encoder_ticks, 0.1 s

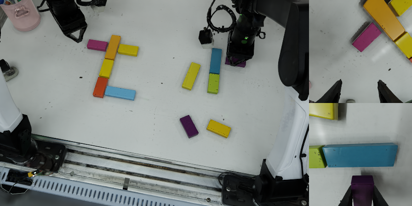R joints 12 123 89 -58 0 -74, 379 -205 32, -1 0 -100, 100 -2 -1, 28. L joints -8 110 84 -65 0 41, 347 262 90, -1 1 -100, -73 -68 0, 54. Camera -131 -61 720, 43 8 -90, 18 -98 0
2189,3451,3064,1385,2050,1202,28,1961,3295,2998,1312,2051,2512,54

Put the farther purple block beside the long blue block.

2198,3461,3063,1394,2050,1199,17,1961,3295,2998,1312,2051,2512,54
